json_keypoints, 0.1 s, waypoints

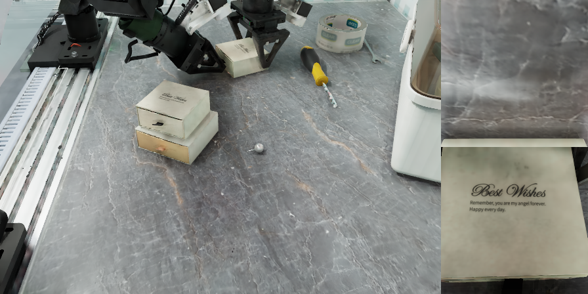R 269 171 21, 71 28 -64, 39 -92 3, 28. L 353 207 25, -2 1 -100, 38 -93 -1, 79. Camera 247 -517 388, 4 77 -64, 100 -6 -1
{"right": {"points": [184.0, 137.5, 98.0, 260.1, 193.3, 20.1, 278.8, 149.5, 21.5]}, "left": {"points": [354.5, 206.5, 144.9, 371.4, 161.5, 24.3, 333.8, 253.3, 25.5]}}

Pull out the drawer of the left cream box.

{"right": {"points": [188.7, 141.7, 105.2, 265.4, 199.5, 29.3, 284.4, 154.9, 30.0]}, "left": {"points": [354.8, 206.7, 145.2, 371.5, 163.0, 24.5, 334.3, 252.5, 25.9]}}
